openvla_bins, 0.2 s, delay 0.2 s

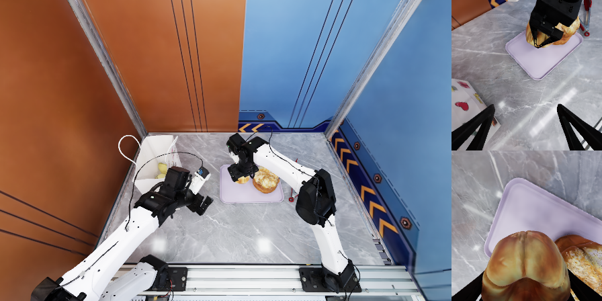R 69 114 811, -9 50 86, 89 -35 29, 76. L -95 170 693, 42 11 90, 77 49 -42, 94. Camera 793, 0 -64 -76

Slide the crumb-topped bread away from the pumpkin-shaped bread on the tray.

129 137 137 127 129 126 198 128 128 128 128 128 128 254
